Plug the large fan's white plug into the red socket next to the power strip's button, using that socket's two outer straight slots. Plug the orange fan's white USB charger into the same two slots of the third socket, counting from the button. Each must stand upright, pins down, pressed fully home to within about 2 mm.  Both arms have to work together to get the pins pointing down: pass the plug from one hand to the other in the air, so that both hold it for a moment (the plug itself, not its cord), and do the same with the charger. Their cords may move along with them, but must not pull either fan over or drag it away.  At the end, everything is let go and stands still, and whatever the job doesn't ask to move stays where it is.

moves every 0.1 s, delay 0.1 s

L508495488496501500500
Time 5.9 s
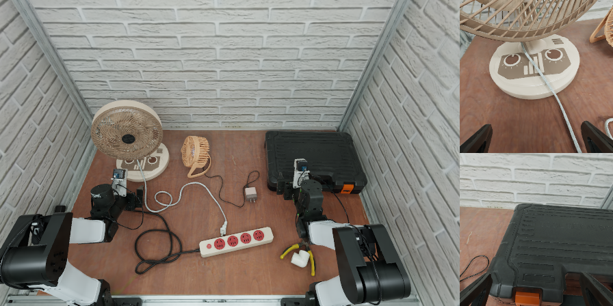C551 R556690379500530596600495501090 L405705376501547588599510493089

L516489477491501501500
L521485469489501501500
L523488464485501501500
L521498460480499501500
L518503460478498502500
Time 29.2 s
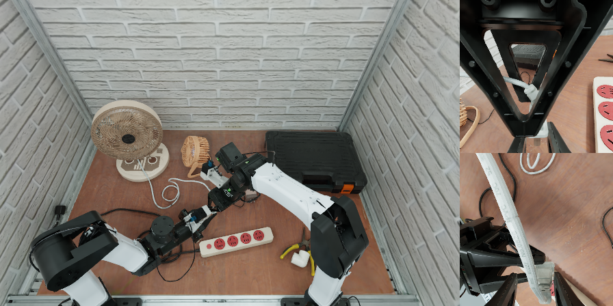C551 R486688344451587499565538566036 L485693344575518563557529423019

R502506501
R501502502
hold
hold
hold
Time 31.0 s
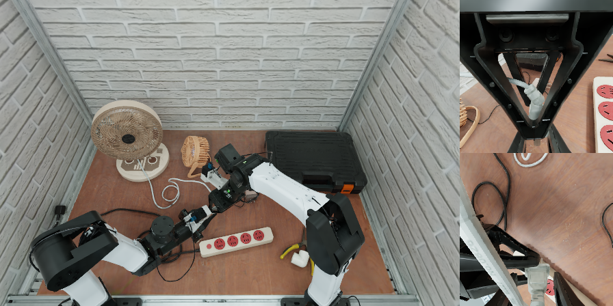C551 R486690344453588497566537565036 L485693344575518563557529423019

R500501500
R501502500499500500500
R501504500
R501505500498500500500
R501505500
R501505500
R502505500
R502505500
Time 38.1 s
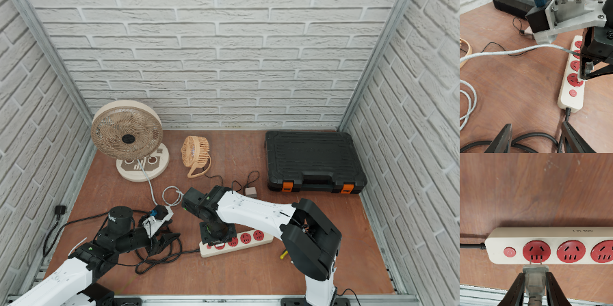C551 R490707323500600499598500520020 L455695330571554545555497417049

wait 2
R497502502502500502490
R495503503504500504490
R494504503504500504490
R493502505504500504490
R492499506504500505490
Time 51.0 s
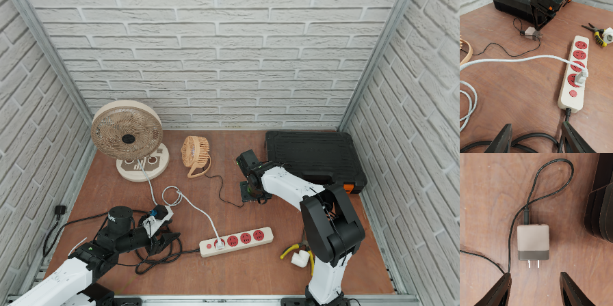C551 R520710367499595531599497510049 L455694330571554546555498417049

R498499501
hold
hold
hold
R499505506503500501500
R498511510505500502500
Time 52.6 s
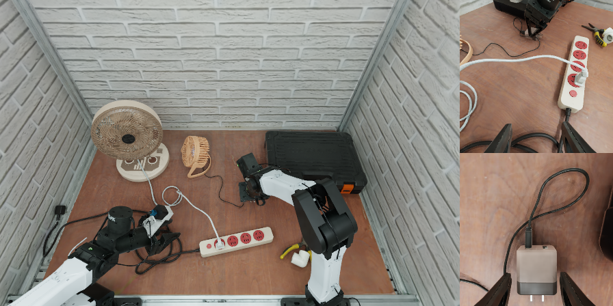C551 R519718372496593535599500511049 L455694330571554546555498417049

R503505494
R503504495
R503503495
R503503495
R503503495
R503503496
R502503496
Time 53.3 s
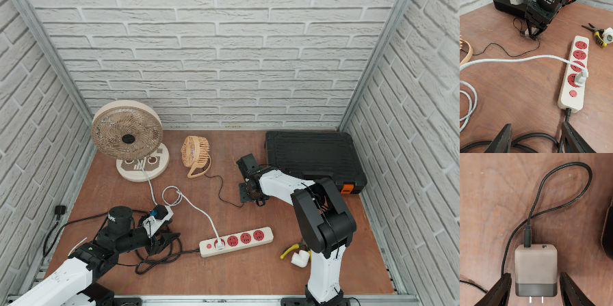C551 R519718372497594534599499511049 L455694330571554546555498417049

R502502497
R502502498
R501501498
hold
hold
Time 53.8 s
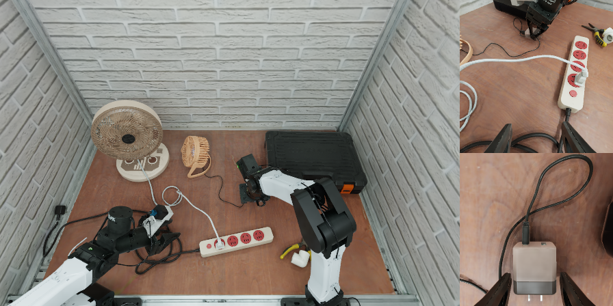C551 R520719371498594533599499511049 L455694330571554546555498417049

hold
hold
hold
R501500501501500500460
R501500501501500500460
R500500501501500500460
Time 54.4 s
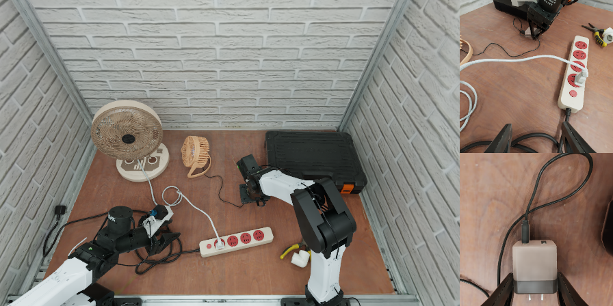C551 R520719371498594533599498511041 L455694330571554546555498417049

R500500501501500500460
R500500501501500500460
R500485500
R499470500500499501490
R499467499
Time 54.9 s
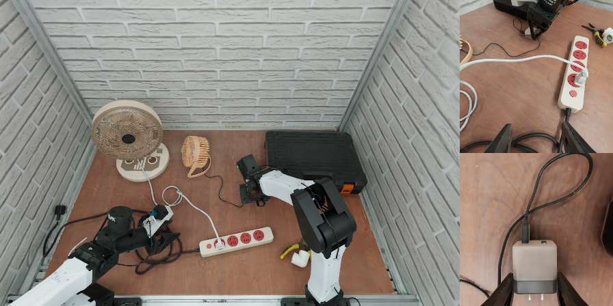C551 R520719370498595532599498511041 L455694330571554546555498417049

R494462498507494504490
R488459497514489507490
R485464495518485510490
R481469496520482511490
R475473499521481512490
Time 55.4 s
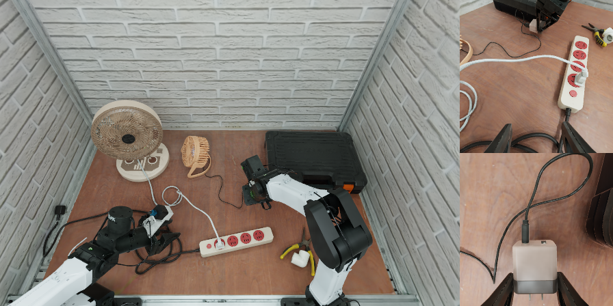C551 R521712366492591540598499520041 L455694330571554546555498417049

R473472501523480513490
R471469504524479514490
R471466505525479515490
R471464506526479515490 L508495502493500501500
R472464505526479516490 L516490504485499502500
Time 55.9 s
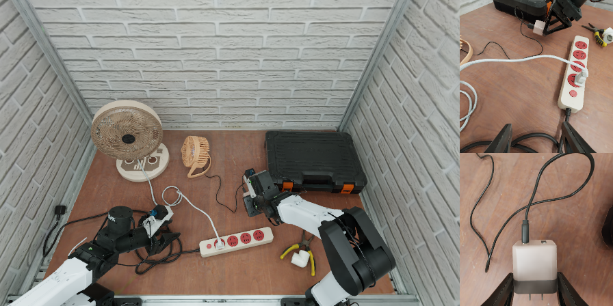C551 R517710361474581553591502541041 L455694330571554545556497417049

R472463504526479516490 L522485507479497503500
R472461504527479516490 L523487505476496503500
R471459504528478516490 L519494501473494505500
R473457504528479516490 L517494498473493505500
R474456503528479516490 L518494498472493506496
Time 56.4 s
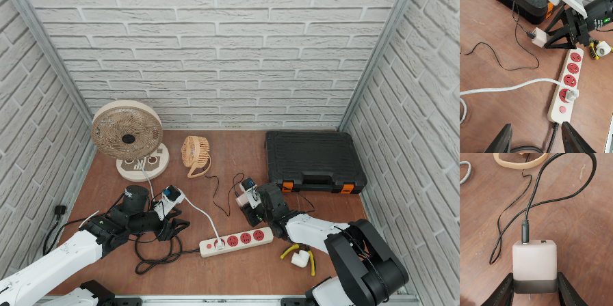C551 R512709357453565559579502561041 L465686336568565533558479422049

R474455501528478516490 L517495497471494506500
R474454499529478516490 L517496496470494506500
R474455498529477516490 L517496495470494506500
R474458496528477515490 L519496492470495506500
R476461494527477515490 L520495491470496505500
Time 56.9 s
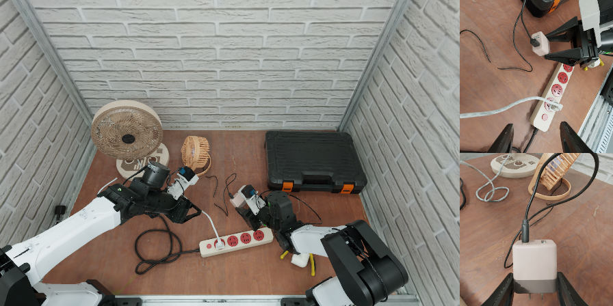C551 R506703355432544559564496576041 L473680341562576518566461436046

R477461493527478514490 L525502494474497504500
R479462493525480513490 L526510496478498504500
R482463494523482512490 L526515495483499504500
R486466495519486510490 L518512494487499503500
R490471497515490508490 L515509495491500501500
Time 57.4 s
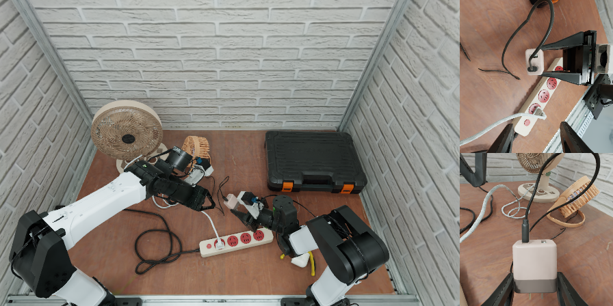C551 R501698353418525552550487585041 L483682343559581504570451448046

R492476498511493506490 L514507497494500500500
R494480499508495504490 L515508498495501500500
R495484499506496503490 L515509498496501500500
R495486499505496503490 L514507499497501500500
R496486500505497503490 L513505500
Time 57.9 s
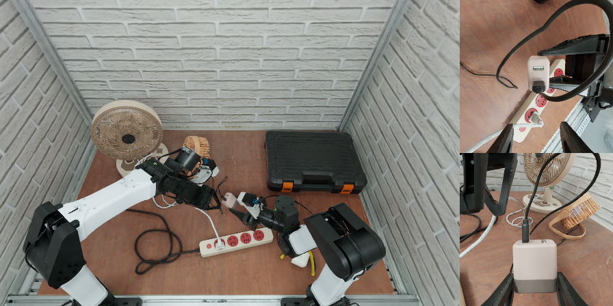C551 R500695352415519550547483587041 L486684344558581502571450451046

R497488501504498502490 L513505500
R498491502503499502490 L513506500
R499493503 L512506499
R500494503 L509505498
R500497502 L507503498
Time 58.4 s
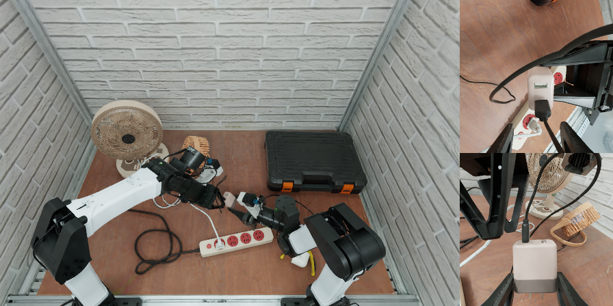C551 R499693352414516548545481587041 L489685346559581502571449451046

L506503497
L505503497
L505503496
L505504496
L504503496
L502502498
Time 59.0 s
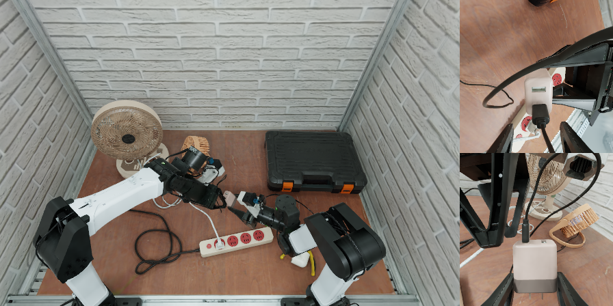C551 R499692352414516549545481587041 L490686345559581501571449451046

hold
hold
L499501498
L499501498
L499501498
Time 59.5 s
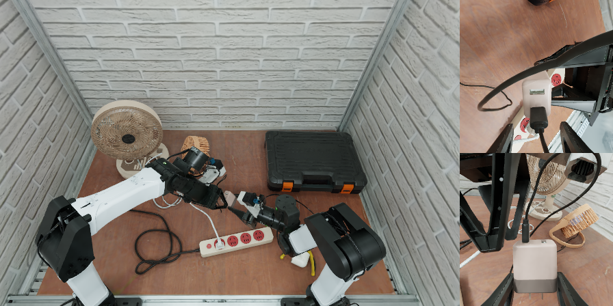C551 R499692352414516549545480587041 L490686345559581501571449451046

L499501498
hold
hold
L505501506
L510502511501500500500
L512502513
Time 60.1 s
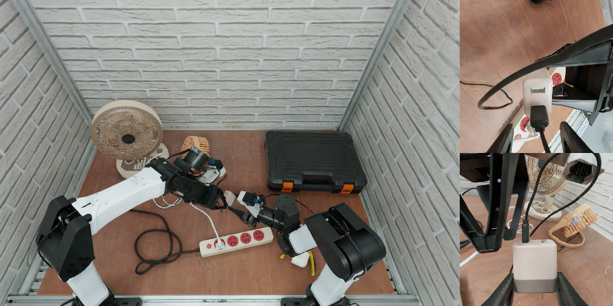C551 R499692352414516549546480587041 L491686347558581500571449451046

L511503512
L510502511
L509501511
L508501509
L507502508
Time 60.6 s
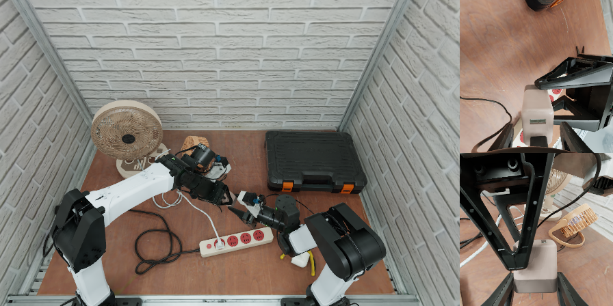C551 R499692352414516549546481587041 L495688350558581500571449451046

L507502508
L508503508
L507503507
L505503505
L503502503
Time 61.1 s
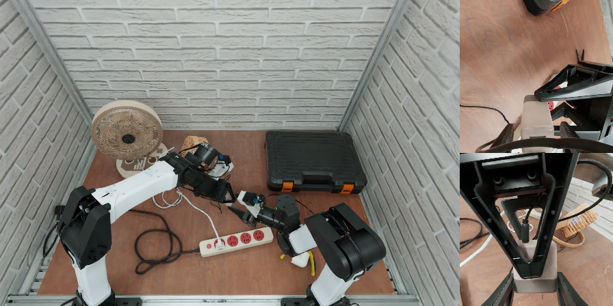C551 R499692352414516549546481587041 L497688352558581500571449451046

L503502503
L503502502
L503502503
L502502502
L501502502
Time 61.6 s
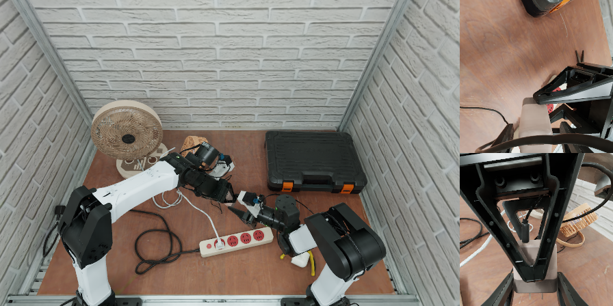C551 R499693352414516549546481587041 L498688352559581500570449451046

hold
hold
hold
hold
hold
L499501500501500500460
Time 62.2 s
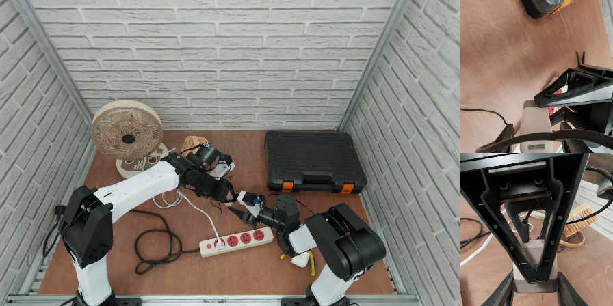C551 R499693352414516549546481587041 L498688352559581501571450450046

L499500500501500500460
L499500500500500500475
L500500499500500499475
L500500499500500499475
hold
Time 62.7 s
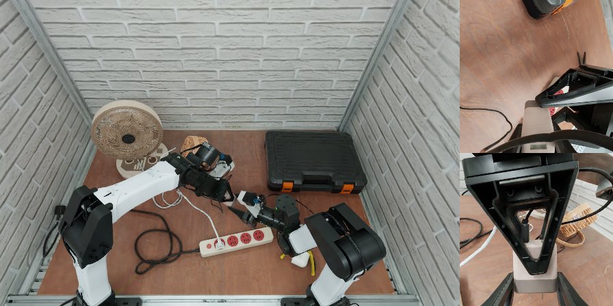C551 R500693352414516549546481587041 L498689353558581502571450450026

hold
hold
hold
L499499499
L499498499
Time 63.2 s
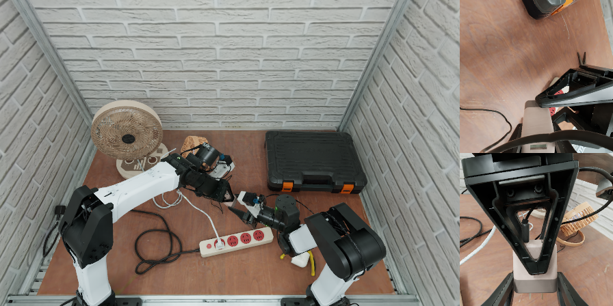C551 R500693352414517549546481587041 L498689353559581502571450451026

R500498500 L499498499
R500498500 L499498499
R500498500 L499498499
R500498500 L499498499
R500498500 L499498499
R500498500 L499498499
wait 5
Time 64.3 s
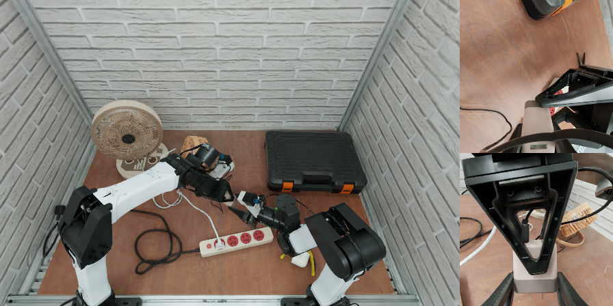C551 R500693352414516549546480587041 L498689353559581502571450450026

hold
hold
R500501500500500500517
R500501500499500500517
R500501500499500500516
R501507499498500497500
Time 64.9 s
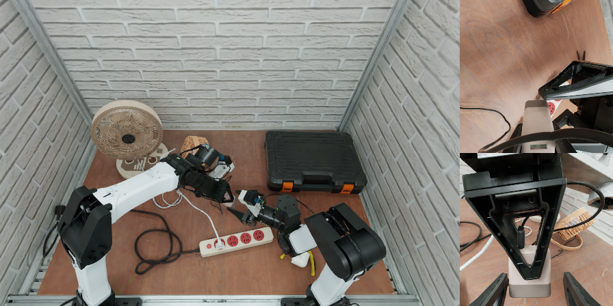C551 R499690353414512550547480586056 L497689352558581501571450450026

R501509499498500496500 L502499503
R501509499498500496500 L502499503
R514507493498500497500 L502498503
R526503486 L502499503
R526501484 L502499503
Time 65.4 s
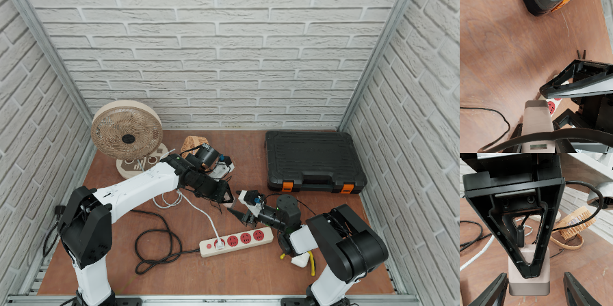C551 R503690352415514550547481586057 L497689352558581501571450450026

R529503489496496499500 L501499502
R532507493493493499500 L501499502
R530510494491493499500 L501499502
R527510499489489499500 L505501497502504503490
R524511504487486500500 L508503492504509506490
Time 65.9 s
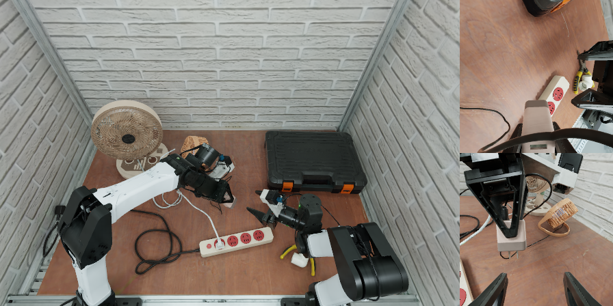C551 R517690352415516550547484587057 L497689352558581501571450450026

R522511505487486500500 L509504491505511507490
R525518504484486501500 L508509487505513510490
R525523501481485501500 L504514485505514512490
R522521499481486502500 L502513487505513512490
R513517491485490503500 L503513484506515513490
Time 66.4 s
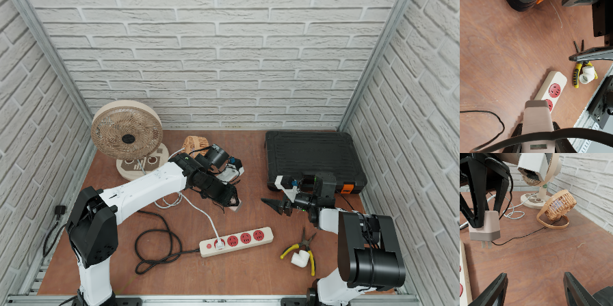C551 R531690363411523540538491592057 L502688347553585498565458436026

R499515479487491504500 L503513483507516514490
R493513477490493505500 L505514481508518516490
R495508485493495504500 L504515479508519517490
R496505490495497504500 L503515479508519517490
R497505493495497504500 L501515479508519518490
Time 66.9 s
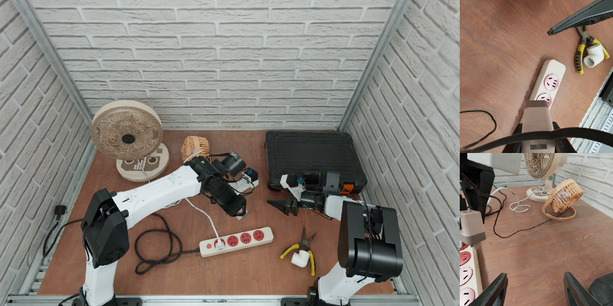C551 R531693359409525533534498594057 L508690340541591496553473420026

R497503495496498503500 L500515480508519518490
R498502497497499502500 L500515481508520518490
L499515481508520518490
L498515481509520519490
L497518482508517518490
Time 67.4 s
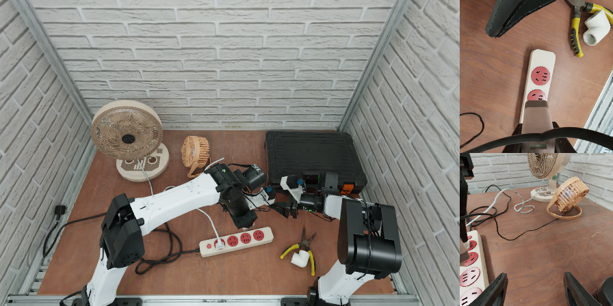C551 R531694358408524531532502595057 L513692332526597498534489407026

L495520486507515516490
L493521490505512514490
L491520496504507511490
L492517500503504508490
L493517501502502506490
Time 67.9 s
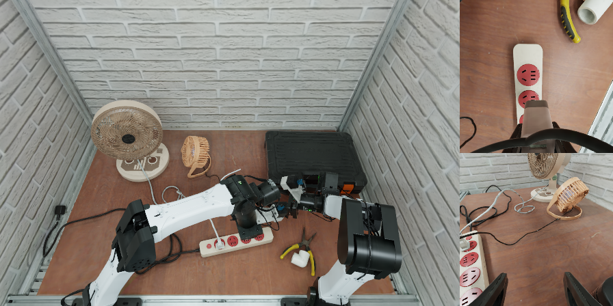C551 R531694358408524531532502595057 L514696327516599501522497402026

L492519500501502506490
L493521499500501506490
L494520499500501505490
L495517499500501505490
L494516499500501505490
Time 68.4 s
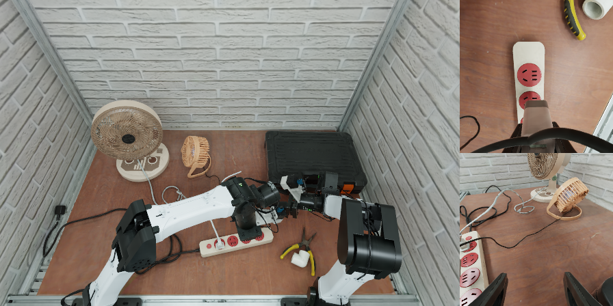C551 R531694358408524531532502595057 L514699327515599501521498402026

L494513499500501505490
L494513499500501505490
L493513499500501505490
L493513499500501505490
L493512498500501505490
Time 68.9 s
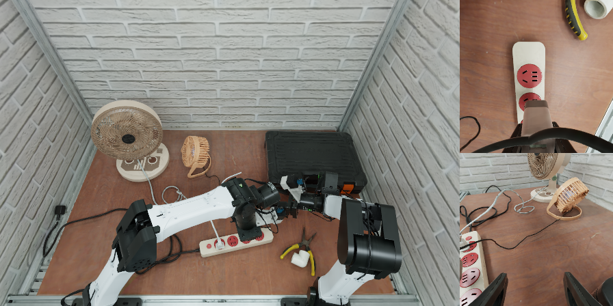C551 R531694358408524531532502595057 L513700327514599501521498402026

L495508499500501504490
L497503499
hold
hold
hold
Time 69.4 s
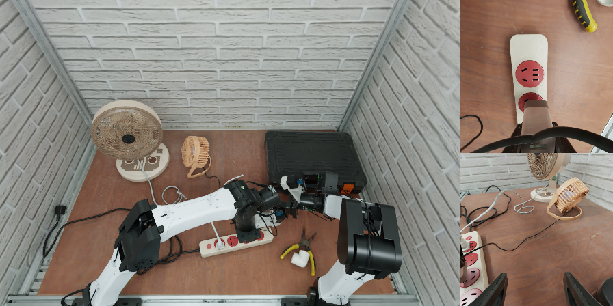C551 R531694358408524531532502595057 L512703327511599501520499402026

hold
hold
hold
L501498500
L502498500
L502498500
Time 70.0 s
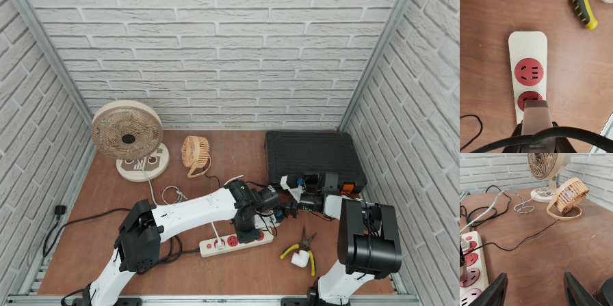C551 R531694358408524531532502595057 L512703327510599501520499402026

L502498501
hold
hold
hold
hold
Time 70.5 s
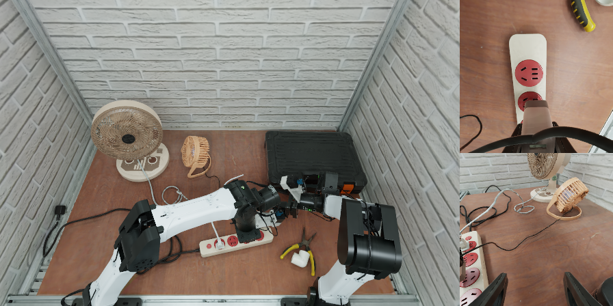C551 R531694358408524531532502595057 L512702327511599501520499402026

hold
L502502502500500499490
L505504504
L505506504
L504507504
L502508503
L501507503
L498507501
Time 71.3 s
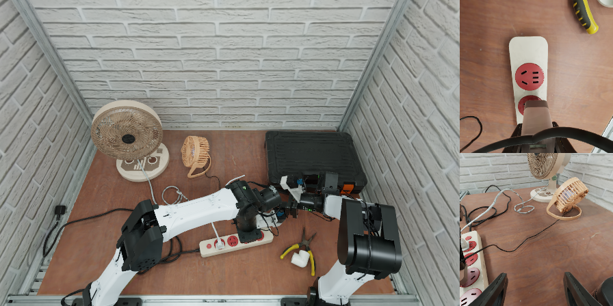C551 R531694358408524531532502595057 L513704328511599501520499402026

L494508499499500502490
L493507499
L495503499
L495503500
L495503500
L495503500
L495503500
L495503499
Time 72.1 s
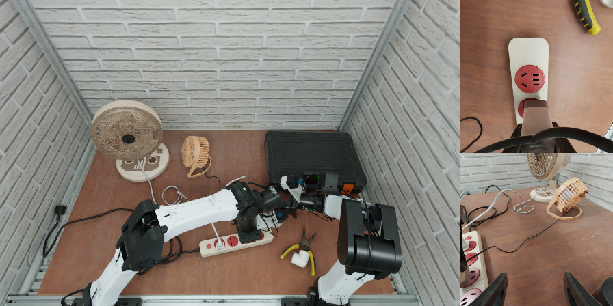C551 R531694358408524531532502595057 L513705328511599501520499402026

L496502499
L498501500
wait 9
L500500500
L500502500
L500503499500500501490
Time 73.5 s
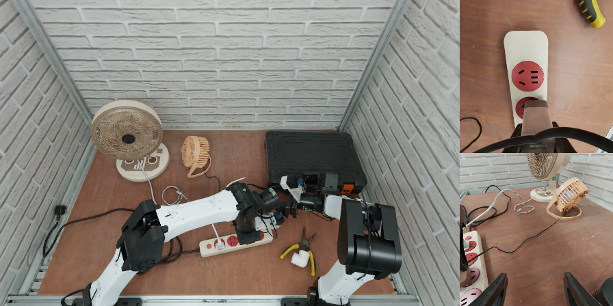C551 R531694358408524531532502595057 L512707327509600501519499402026

L500503499
L499504499
L498506500499500502490
L498507500
L498508499
L498511499498500503490
L498513498498500504490
L497515498498500504490
L497516498497500504490
L497516499497500504490
L497516498498500504490
L498516497498500504490
L498516497498500504490
L497516498497500504490
L497515499498500504490
L497515498498500504490
L497514497498500504490
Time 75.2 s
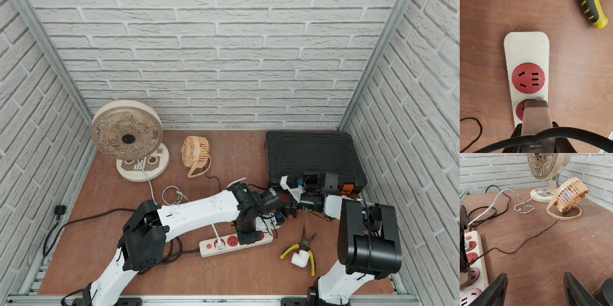C551 R531694358408524531532502595057 L512707327509600501519499402026

L497514498498500503490
L497514498498500503490
L497514498498500503490
L497514497498500503490
L497514497498500503490
L497514497498500503490
L497514498498500503490
L497514498498500503490
L497515498498500504490
L498517497498501504490
L497517498498501504490
L497518498498501504490
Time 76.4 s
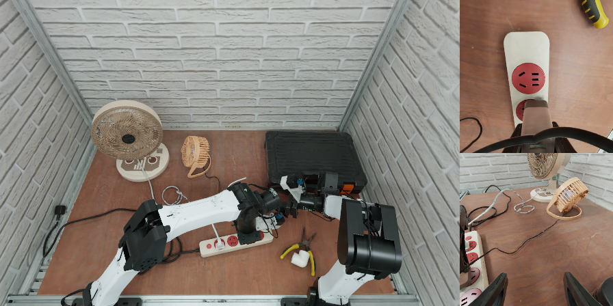C551 R531694358408524531532502595057 L513707327508600500519499402026

L497517498498500504490
L498514498498500503490
L498515498498500503490
L497514498498500503490
L498515498498500503490
L498515498498500503490
L498515498498500503490
L498514498498500503490
L498515498498500503490
L498515498498500503490
L498514498498500503490
L498515498498500503490
L498515498498500503490
L499508498499501501490
L500501499
L500502499499501500519
L500502499499501500519
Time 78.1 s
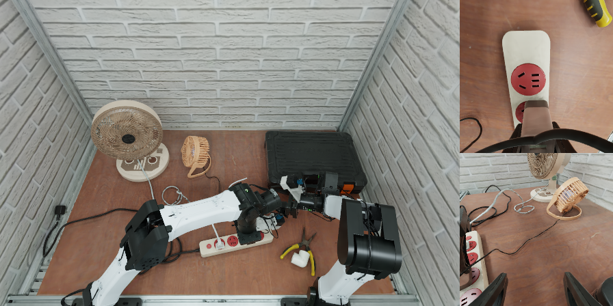C551 R531694358408524531532502595057 L512708327507600500519499402026

L500502499500501500517
hold
L500497499
L500497500
L494483499
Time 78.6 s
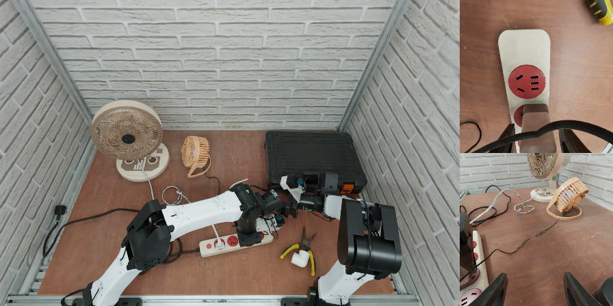C551 R531694358408524531532502595057 L512709327507600499518498402043

L487470499
L480456497
L475443497
L473433498501499497500
L472431499501499497500
L471431498501499497500
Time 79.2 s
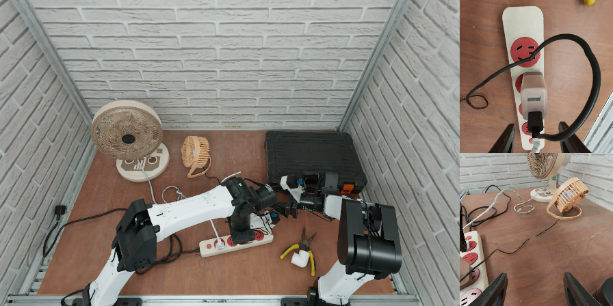C551 R531694358408524531532502595057 L505696326504600498518498402043

L471432497501499497500
L478448497
L485464497
L492478497
L495483498
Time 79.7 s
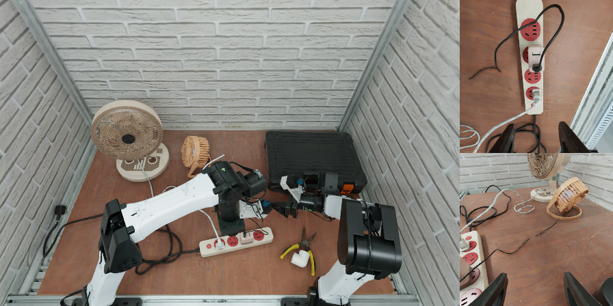C551 R531694358408524531532502595057 L498683325504600498518498402043

L498483500501500497500
L498483500501500496500
L500483501502500496500
L500487501501500496500
L501491501
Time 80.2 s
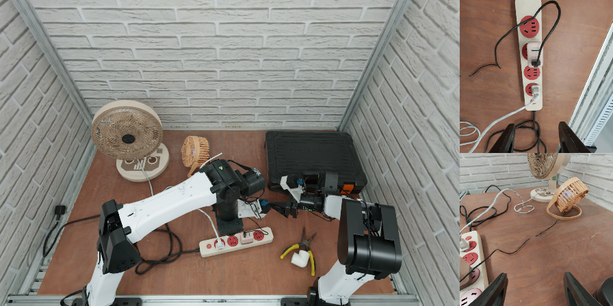C551 R531694358408524531532502595057 L498680325506600499518498402043

L500497500
hold
hold
hold
hold
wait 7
